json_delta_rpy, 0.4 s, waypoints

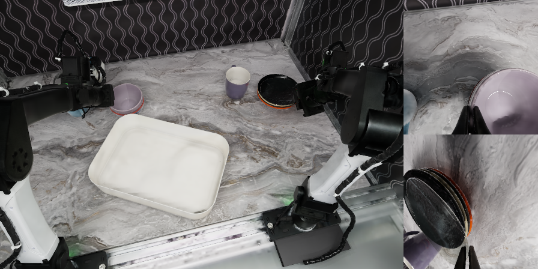R 342 -424 68, 51 8 -86, -85 -8 -51, 4. L 499 171 81, 62 -23 -75, -25 -96 10, 8. Camera -128 1 723, 54 -13 -84, -23 -97 0

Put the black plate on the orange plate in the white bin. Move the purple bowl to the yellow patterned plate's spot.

{"right": {"position": {"x": 6.8, "y": 17.3, "z": 112.6}, "rotation": {"roll": -1.9, "pitch": -5.3, "yaw": 0.7}, "grip": 0.00}, "left": {"position": {"x": -0.2, "y": 0.2, "z": 0.1}, "rotation": {"roll": 0.0, "pitch": 0.1, "yaw": 0.0}, "grip": 0.00}}
